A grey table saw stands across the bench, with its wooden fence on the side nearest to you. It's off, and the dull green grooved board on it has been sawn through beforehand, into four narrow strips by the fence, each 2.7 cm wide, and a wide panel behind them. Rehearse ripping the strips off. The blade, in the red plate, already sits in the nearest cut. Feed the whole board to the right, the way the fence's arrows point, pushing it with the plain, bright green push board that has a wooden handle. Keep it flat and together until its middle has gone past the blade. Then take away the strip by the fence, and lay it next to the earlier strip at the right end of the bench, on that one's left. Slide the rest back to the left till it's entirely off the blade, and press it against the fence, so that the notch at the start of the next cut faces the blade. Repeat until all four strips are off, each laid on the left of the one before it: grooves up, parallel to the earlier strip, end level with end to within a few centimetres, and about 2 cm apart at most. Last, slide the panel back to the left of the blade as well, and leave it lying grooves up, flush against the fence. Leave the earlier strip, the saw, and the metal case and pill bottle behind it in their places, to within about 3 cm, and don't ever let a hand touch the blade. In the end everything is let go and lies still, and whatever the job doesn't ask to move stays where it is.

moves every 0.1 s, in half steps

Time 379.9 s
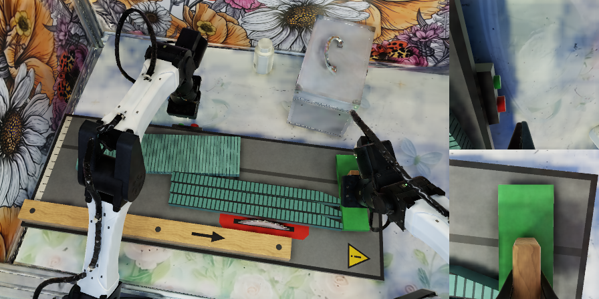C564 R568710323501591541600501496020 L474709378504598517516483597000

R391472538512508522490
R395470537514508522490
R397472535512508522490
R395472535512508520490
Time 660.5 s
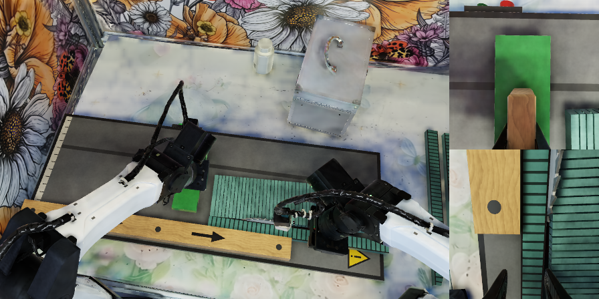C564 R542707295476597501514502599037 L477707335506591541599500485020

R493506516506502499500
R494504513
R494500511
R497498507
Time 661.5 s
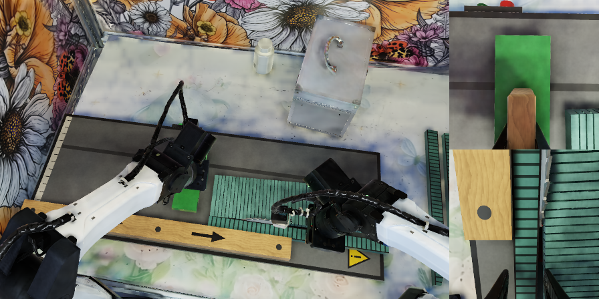C564 R542708297477597504515499599033 L477707335506591541599500485020

hold
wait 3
R498508500
R498518502
R498518502
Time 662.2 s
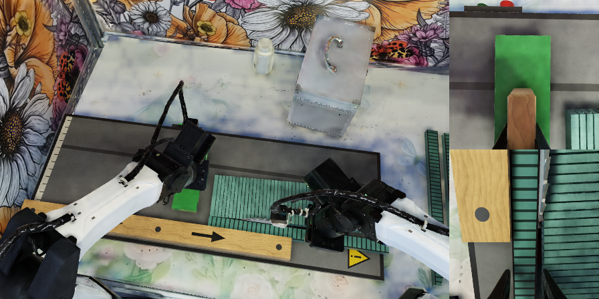C564 R541709298477597504515499599031 L477707335506591541599500485020

R502522500
R502520500
R502520500
R502520498
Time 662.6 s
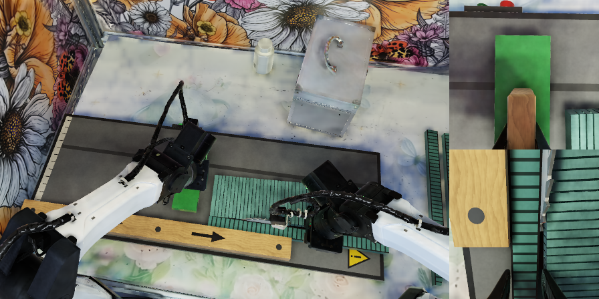C564 R541712298477597504515499599031 L477707335506591541599500485020

R502520498
R504522497
R502516498
R502510498
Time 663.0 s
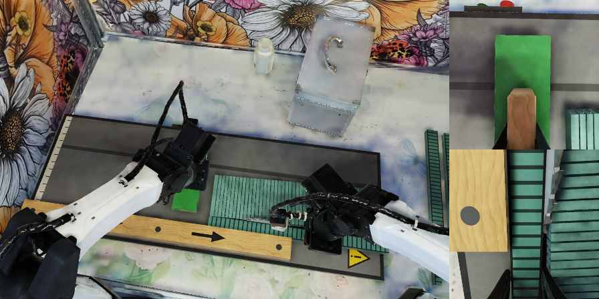C564 R542714297477597504515499599031 L477707335506591541599500485020

R500506500
R502506498
R504506497
R503506495
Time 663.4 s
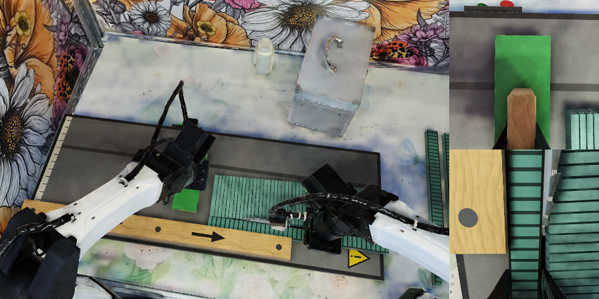C564 R541714298477597504515499599031 L477707335506591541599500485020

R503504495
hold
hold
hold
hold
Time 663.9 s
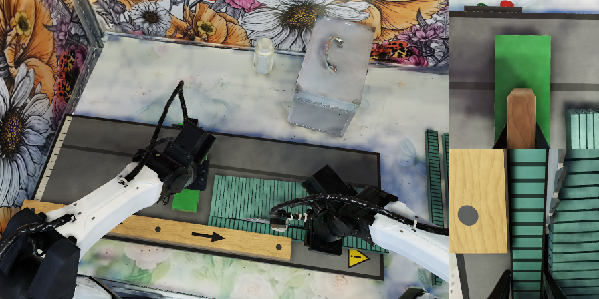C564 R542715297477597504515499599031 L477707335506591541599500485020

R500498500500500500469
R500498500500500500469
R500498500500500500474
R500498500500500500474
R500498500500500500474
R503470495
R506440491
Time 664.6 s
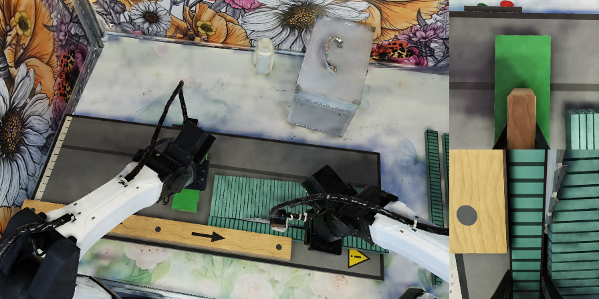C564 R542714297478597504515499599027 L477707335506591541599500485020

R509412492
R508390490498498502490
R506394491499498506490
R522406486497496509490
